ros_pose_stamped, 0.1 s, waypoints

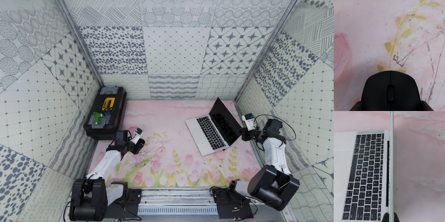R 322 -390 181, 68 28 -68, 30 -95 -9, 3. L 287 241 73, 52 -36 -78, -57 -82 0, 56. Camera -105 61 907, 63 -1 -78, -1 -100 0
right_pose: {position: {x: 0.3224, y: -0.3901, z: 0.1806}, orientation: {x: -0.907, y: -0.122, z: -0.390, w: 0.102}}
right_gripper: {position: 0.0032}
left_pose: {position: {x: 0.2875, y: 0.2412, z: 0.0734}, orientation: {x: 0.900, y: -0.280, z: 0.321, w: 0.098}}
left_gripper: {position: 0.0562}

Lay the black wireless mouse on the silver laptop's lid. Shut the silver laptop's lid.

right_pose: {position: {x: 0.3188, y: -0.3855, z: 0.1780}, orientation: {x: -0.904, y: -0.158, z: -0.384, w: 0.101}}
right_gripper: {position: 0.0000}
left_pose: {position: {x: 0.2874, y: 0.2413, z: 0.0734}, orientation: {x: 0.900, y: -0.278, z: 0.320, w: 0.099}}
left_gripper: {position: 0.0151}
